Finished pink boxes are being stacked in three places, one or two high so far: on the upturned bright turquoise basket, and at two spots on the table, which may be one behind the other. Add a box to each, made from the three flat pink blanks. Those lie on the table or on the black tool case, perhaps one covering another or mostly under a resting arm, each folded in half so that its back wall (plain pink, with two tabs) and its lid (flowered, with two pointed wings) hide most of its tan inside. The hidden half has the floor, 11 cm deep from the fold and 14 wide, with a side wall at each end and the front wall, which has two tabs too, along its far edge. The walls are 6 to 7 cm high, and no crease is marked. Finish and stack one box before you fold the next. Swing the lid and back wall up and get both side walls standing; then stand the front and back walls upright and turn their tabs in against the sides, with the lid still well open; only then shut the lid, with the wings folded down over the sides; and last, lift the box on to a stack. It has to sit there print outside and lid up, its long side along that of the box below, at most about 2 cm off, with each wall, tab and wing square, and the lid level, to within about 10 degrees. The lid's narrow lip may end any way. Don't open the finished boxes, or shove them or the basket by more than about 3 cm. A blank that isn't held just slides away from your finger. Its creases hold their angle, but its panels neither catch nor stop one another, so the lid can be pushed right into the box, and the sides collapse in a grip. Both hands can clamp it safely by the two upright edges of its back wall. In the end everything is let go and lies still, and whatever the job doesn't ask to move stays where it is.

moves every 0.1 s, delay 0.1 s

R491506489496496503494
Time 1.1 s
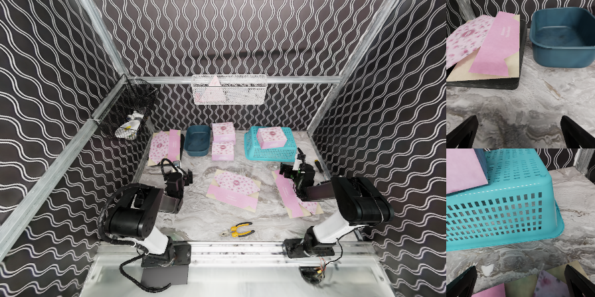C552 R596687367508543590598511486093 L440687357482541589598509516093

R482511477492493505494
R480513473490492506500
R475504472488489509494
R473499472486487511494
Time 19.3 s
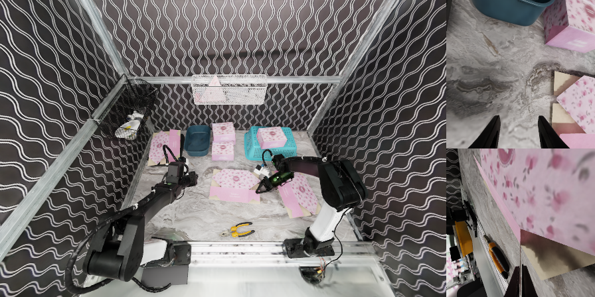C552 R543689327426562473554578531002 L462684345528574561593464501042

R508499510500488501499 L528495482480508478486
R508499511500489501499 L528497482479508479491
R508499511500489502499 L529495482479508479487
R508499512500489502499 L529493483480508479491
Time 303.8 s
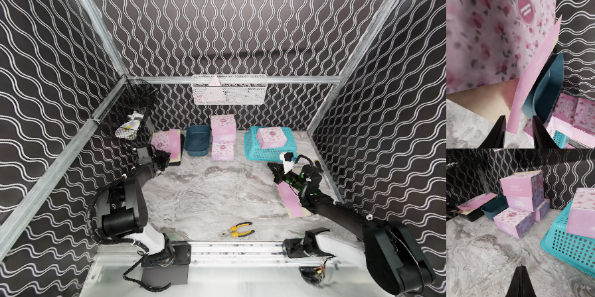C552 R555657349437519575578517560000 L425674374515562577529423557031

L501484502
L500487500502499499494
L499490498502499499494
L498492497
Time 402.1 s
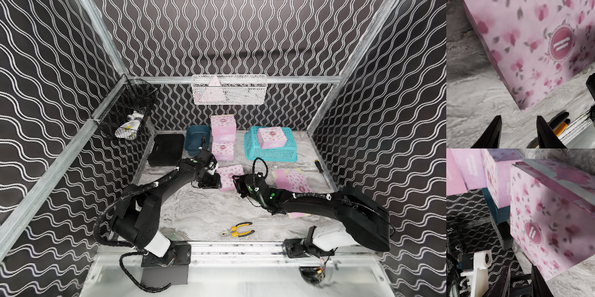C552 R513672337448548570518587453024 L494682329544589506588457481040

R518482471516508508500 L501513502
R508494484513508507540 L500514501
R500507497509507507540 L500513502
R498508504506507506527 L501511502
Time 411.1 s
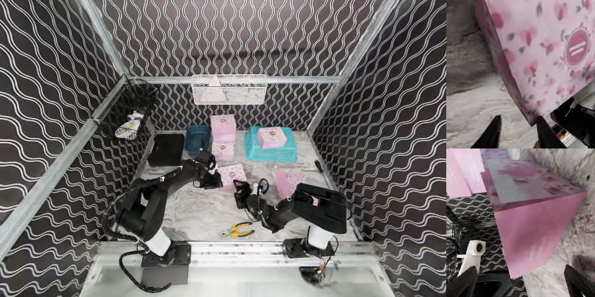C552 R515686333451533581509594467092 L495686332547588505588454491041

R502500505 L485503501499496503500
R503501508 L483503499498496503500
R503501508 L484503497498496503500
R499501506 L484503496498497503500
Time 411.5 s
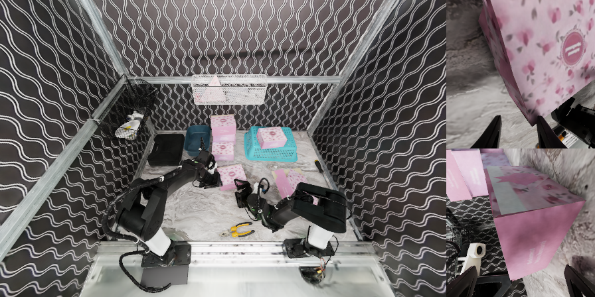C552 R516687334452533581508594467092 L495686333548588507588453491041

R495500505501497501500 L483502495498497504500
R494500507501497501500 L482502494497497504500
R493497506502497502500 L482502493497497505500
R493495505502497501500 L481502493497497505500
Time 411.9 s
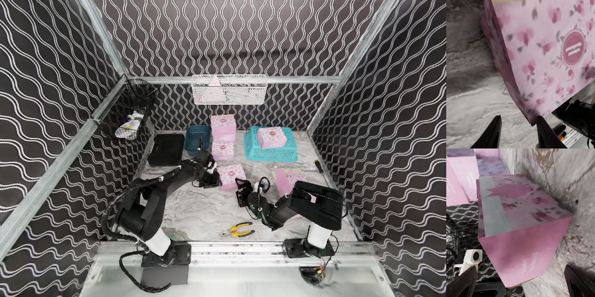C552 R518689336453534581508594466092 L494686334548587508587452491041

R493495502502497501500 L480502492497497505500
R493495502502497501500 L479503491497497505500
R493495502502497501500 L480503491497497505500
R493495502502497500500 L482503491496498504500
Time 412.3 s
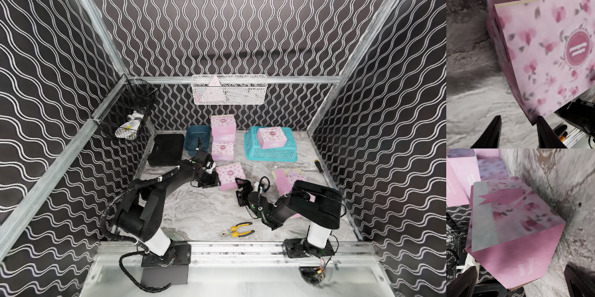C552 R517689337453534581508594466092 L493686334548587509588452491041

R494495501 L485503491496498504500
R495496501 L486502491496498504500
R497497500 L487502490496498504500
R499498500 L487502490496498504500
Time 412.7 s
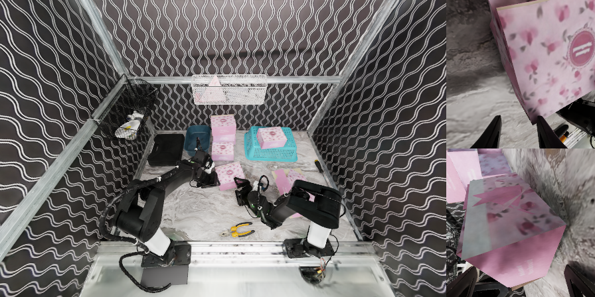C552 R516688337451533581509594467092 L492686334548587509588453491041

L489502491496498504500
L490502492497498504500
L491502492497499504500
L491502492497499504500
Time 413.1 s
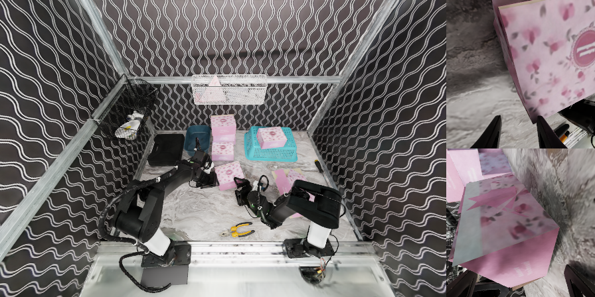C552 R516688337451533581509594467092 L491686334548588509588453492041

L491502492497499503500
L491502492497499503500
R499499504 L492502491497499503500
R497500508 L492502490497498503500
R497500508 L492502490497498503500
R497502508 L493502491497498503500
R498504507 L493502493497499503500
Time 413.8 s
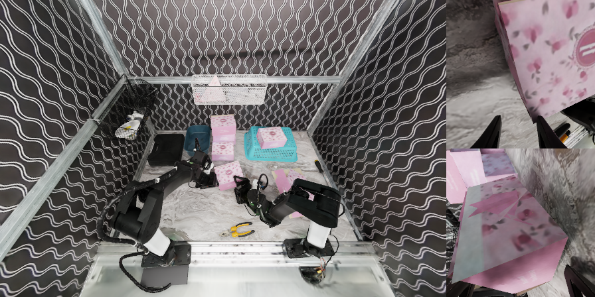C552 R515687339451532581508594468092 L490686333547588509588453492041

R498504508 L493502493496498503500
R499504506 L494502493496499503500
R499504506 L494502493497499503500
R499504506 L494502493497499503500
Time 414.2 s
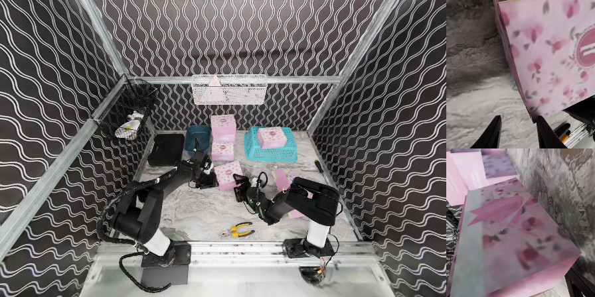C552 R515687342451531581507595468092 L490686333547588509588453492041

R500504506 L494502493497499503500
R500505503 L494502493497499503500
R500505501 L494502493497499503500
R500506500 L494502493497499503500
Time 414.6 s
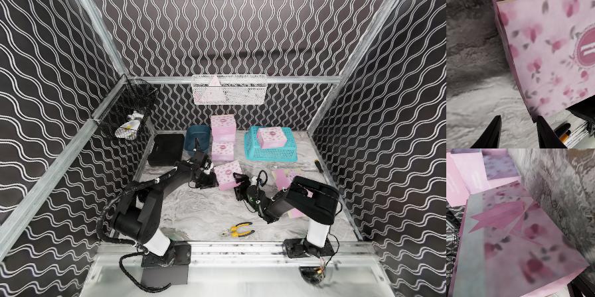C552 R515686343451531581507595468092 L490686333547588509588454492041

R500506500 L494502494497499503500
R500506500 L495502494497499503500
R500505500 L495502494497499503500
R500503500 L495502494497499503500
L494502494497499502500
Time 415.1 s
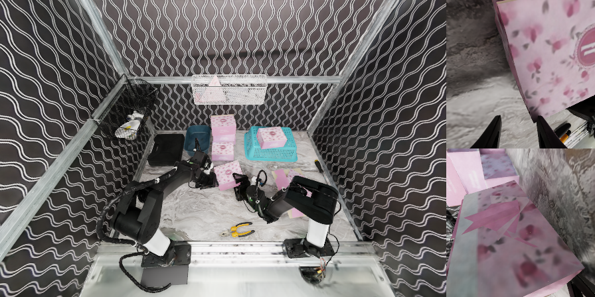C552 R514687343450532581508594468092 L490686333547588509588454492041

L494502494497499502500
L495502494497499503500
L495502494497499503500
L495502494497499502500
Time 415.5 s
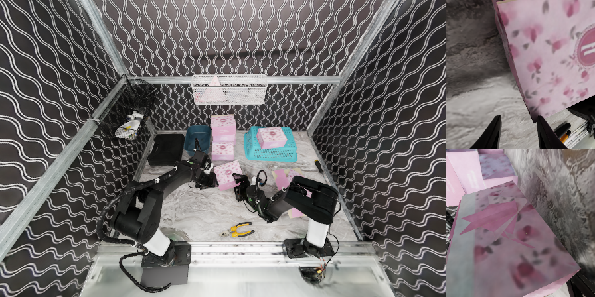C552 R515688343451533581509594467092 L490686333547588509588454492041

R500498500 L496501495497499503500
R499497500500499501500 L498500495497499503500
R499496500 L499497496497499503500
R499495501 L498494496497498502500
R500495500 L498488495497498502500
R499495500 L498482495
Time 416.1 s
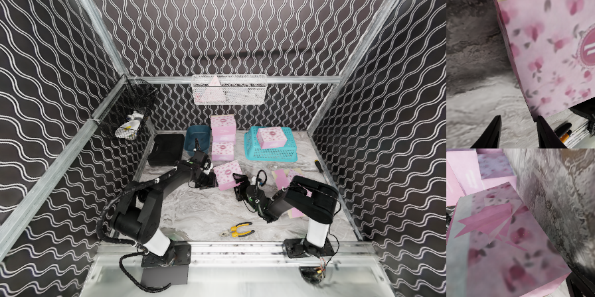C552 R515688343450533580509594467092 L489687332545589508589455493041

R499494500 L492475494
R499494500 L488469495
R499494500 L489465498503500497500
R499494500 L493466505506500495500
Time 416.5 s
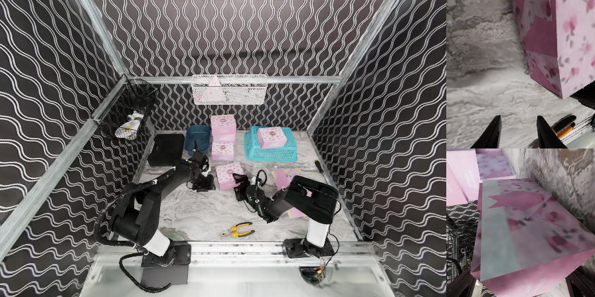C552 R515689343450534580510594467092 L485686327540592502592460497041

R499493500 L496469508507501495500
R499493500 L497472509507501495500
R500494500 L497473511507501494500
R500497500 L498472512508501494500
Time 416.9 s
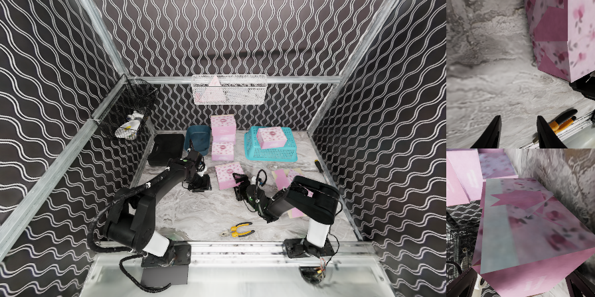C552 R514687343450533580509594467092 L480683326539592501592461498041

L499472513508501494500
L502473512508501493500
R500499500500500499492 L504473514508501493500
R500497500500500499492 L507474516508501493500
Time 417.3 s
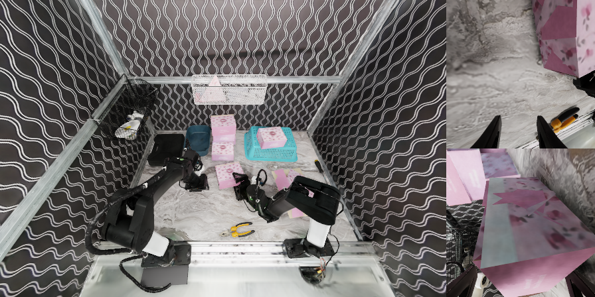C552 R514687343450532580508594467091 L478682326538592501592462498041

R500497500500500500490 L509475516508501493500
R500497500500500500494 L509476515508501493500
L509478514507501493500
L509479513507500493500
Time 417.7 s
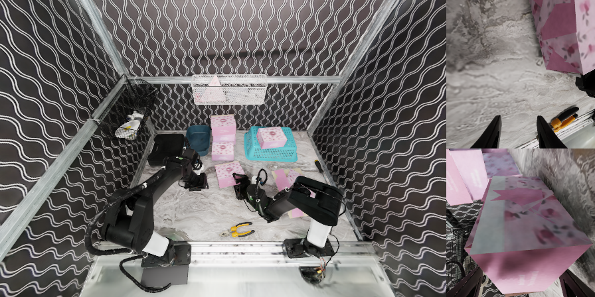C552 R514686343450532580508594468080 L477681327538592501592462497041

L509478514507500493500
L509479513507500493500
L508481511506500494500
L506486507505500495500
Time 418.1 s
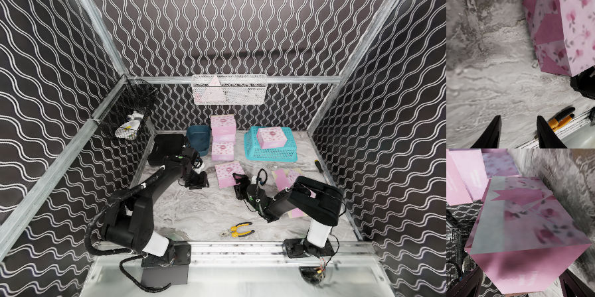C552 R514686343450532580509594467080 L478679328541591503591460496041

L504491504503500497500
L502496503
L501499503
hold
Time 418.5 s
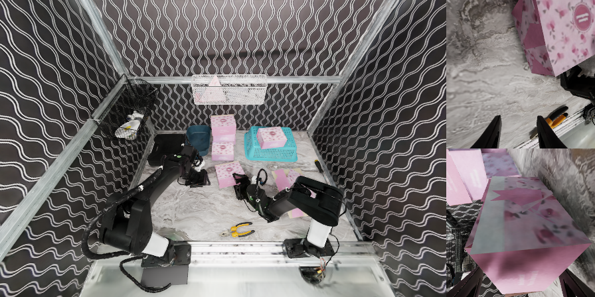C552 R515686343450533580509594467080 L480676329544590506590456495041

hold
hold
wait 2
R499500500500499500507 L512502507498496500500
R498501500500498500507 L523503514497492500500
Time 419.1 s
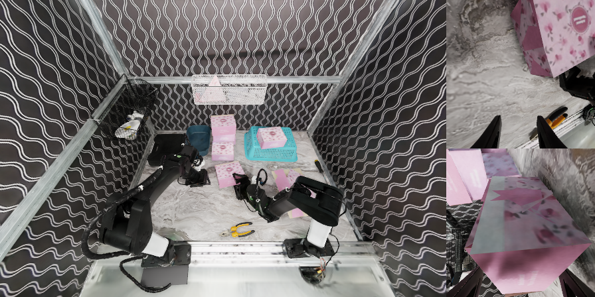C552 R514686343450533580509594467081 L480675330544589507590456495041

R498501499500497500500 L525505516497492500500
R499502500500498500507 L525510513497493501500
R500503501500499500507 L519513510497493502500
R501504501 L517513509497494502500
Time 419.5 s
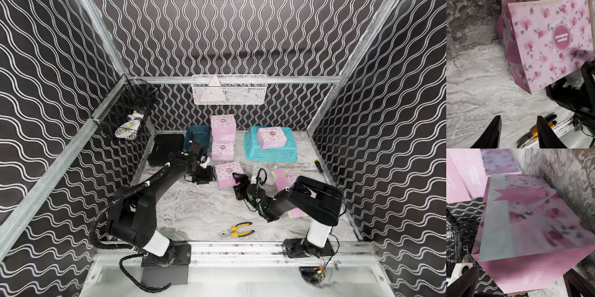C552 R514686343448533579509594467091 L488675334546589508589454500041

R501504502 L516512508498496502500
R502504502 L513511507498497502500
R502504501 L508510505499497503500
R501505501 L504511502499498503500
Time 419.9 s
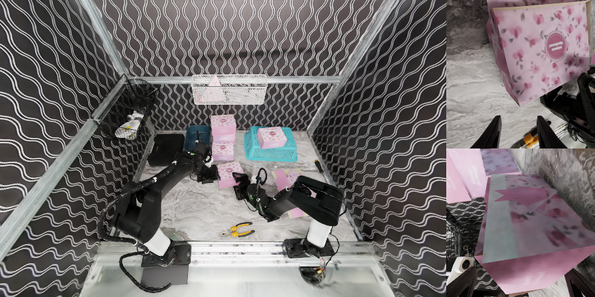C552 R514686343448533579509594467092 L493677336546589508589454504041

R501506500 L502514500499499503500
R501507500 L501517498499499503500
R502508500 L500520496498500503500
R502509499 L499522493497500503500
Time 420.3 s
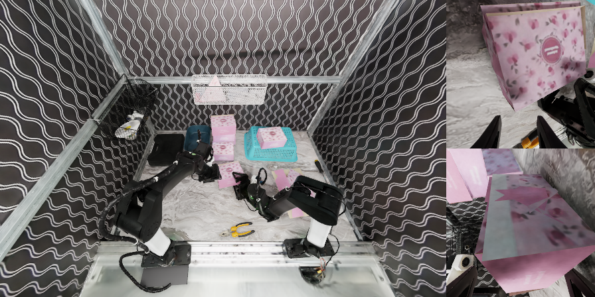C552 R514686343448532579509594468092 L494677337546588510588453504041

R502508499 L498521492497500504500
R502508499 L499519493497500504500
R502508499 L499517494497500503500
R502508499 L498516494497500503500
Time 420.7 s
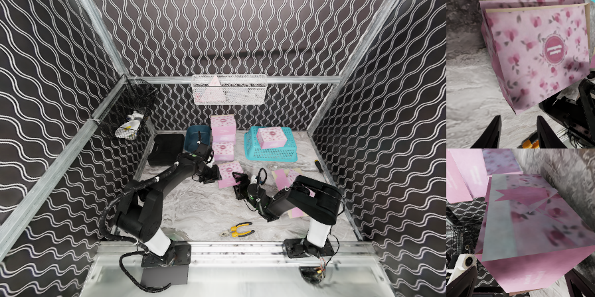C552 R514686344447531579508594468092 L494678337546588511588453504041

R502508499 L498516493496500504500
R502505499 L497516492496500504500
R502503499 L498514493496500503500
R502502499 L498509495498500502500
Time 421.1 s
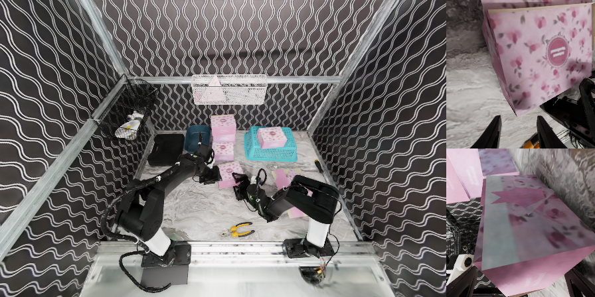C552 R514687343448532579509594468092 L494681336545589509589455504041

R502502499 L499503499
R502502499
R502502500
hold
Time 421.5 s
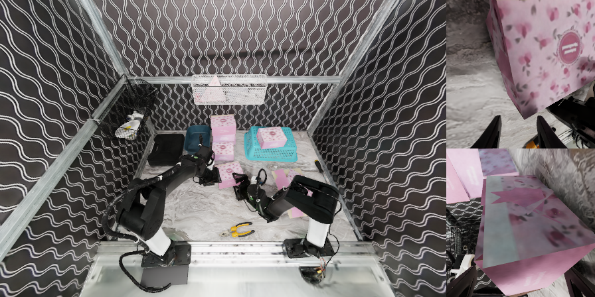C552 R514687343448532579509594468092 L494682335543590508590456505041

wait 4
R500501498 L501500501
R501501495 L501501501
R502501493 L501503502
R502500492 L500504502
